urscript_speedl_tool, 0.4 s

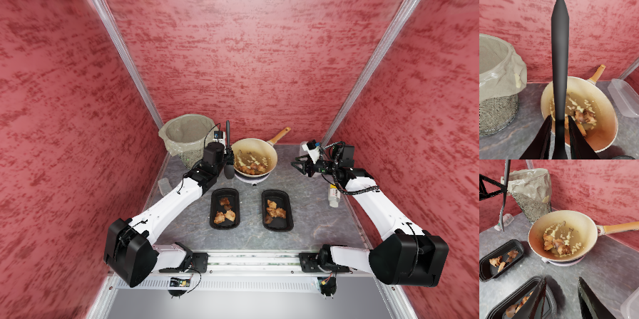R 268 531 425, -70 43 58, 67 9 74, 37. L -51 495 469, 23 33 91, 97 -18 -18, 18. Camera 798, 1 77 63, 100 -1 0

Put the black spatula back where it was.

speedl(in_tool([0.067, -0.092, 0.114, 0.55, 0.37, 0.31]), a=5) # right
rq_move(139) # right
speedl(in_tool([-0.042, 0.083, -0.011, -0.88, 0.02, -0.42]), a=5) # left
rq_move(255) # left
